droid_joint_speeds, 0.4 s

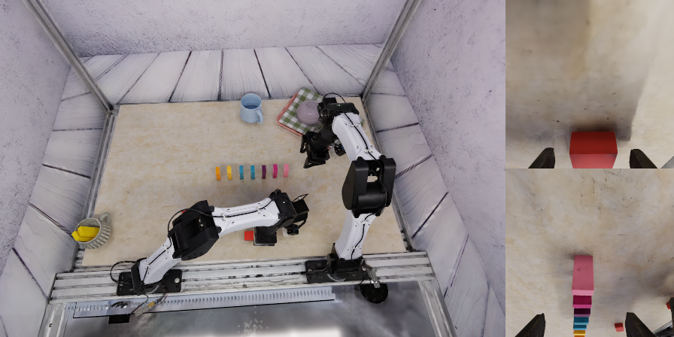R joints 3 112 97 -77 -21 88, 365 -237 121, -2 35 -94, -100 -5 0, 59. L joints -72 132 106 -79 -5 19, 130 -56 23, 1 26 -97, -100 3 0, 52. Camera -116 -20 955, 48 -3 -88, -6 -100 0

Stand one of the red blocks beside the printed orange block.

[0.00, 0.00, 0.00, 0.00, 0.00, 0.00, 0.33, 0.00, 0.00, 0.00, 0.00, 0.00, 0.00, 0.43]
